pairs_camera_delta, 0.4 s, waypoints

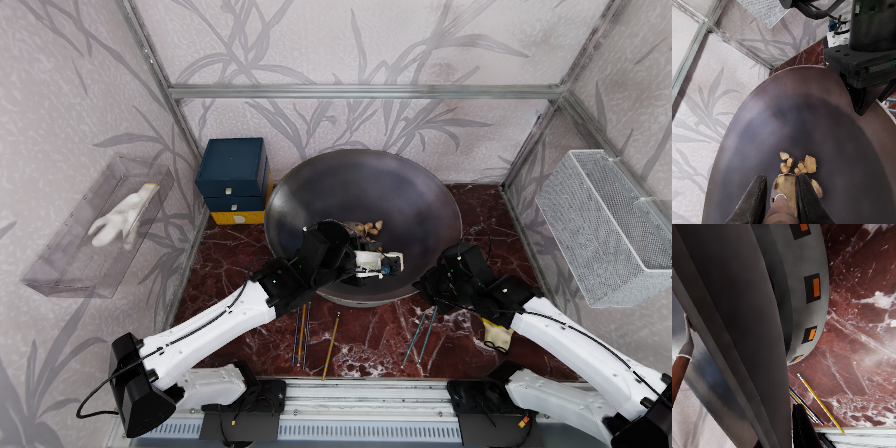R 206 160 777, -45 13 88, 36 93 5, 6. L 90 59 674, 74 -18 65, 11 98 14, 19. Camera 881, -1 -60 -80

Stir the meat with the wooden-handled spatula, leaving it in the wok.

R: position x=+0 y=+0 z=+0 rotation rx=+0.6 ry=+0.2 rz=-0.5 grip=-6 | L: position x=+2 y=+10 z=-27 rotation rx=-5.8 ry=-0.9 rz=+1.0 grip=-19
